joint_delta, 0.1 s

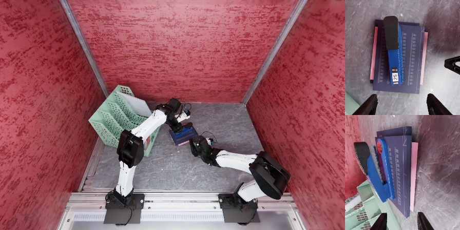R joints 43 87 37 9 15 103, 319 -74 77, 71 30 -63, -58 -25 -77, 36. L joints -32 119 109 -58 13 26, 393 14 148, 20 -38 -90, -87 -49 2, 60. Camera -120 64 894, 64 -1 -77, 0 -100 1

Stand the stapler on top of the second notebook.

R500500500500500500501 L502492508500497497501
